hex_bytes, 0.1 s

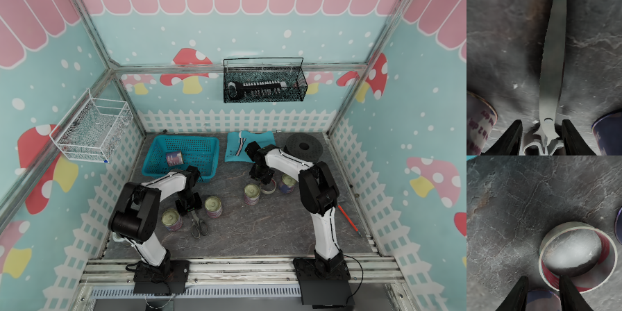R 141 831 498, 7 99 13, 88 0 -48, 29. L -177 856 339, 6 98 -18, 90 2 43, 43. Camera 881, 1 79 62, 100 -1 0

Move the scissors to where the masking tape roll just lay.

7FD8027DC800800800AD68017FF8178008008008C7
